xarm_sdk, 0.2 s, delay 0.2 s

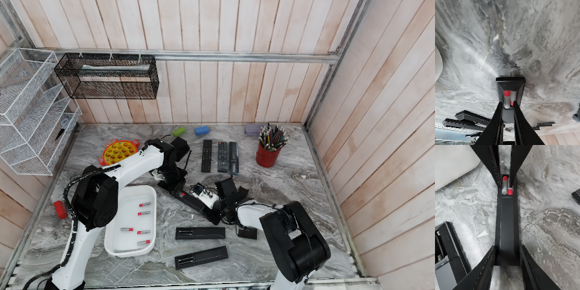R 314 -71 23, 33 55 -76, 86 -51 0, 40. L 373 36 32, -10 -18 -98, 85 -52 1, 17. Camera -86 -97 879, 64 -1 -77, 2 -100 3
right.set_servo_cartesian([314.4, -71.3, 23.0, 179.8, -40.2, 59.5])
right.set_gripper_position(362)
left.set_servo_cartesian([372.9, 36.2, 31.6, 179.5, 11.7, 58.4])
left.set_gripper_position(157)

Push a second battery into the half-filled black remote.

right.set_gripper_position(249)
left.set_servo_cartesian([371.7, 29.8, 54.3, 176.7, 0.9, 58.7])
left.set_gripper_position(152)
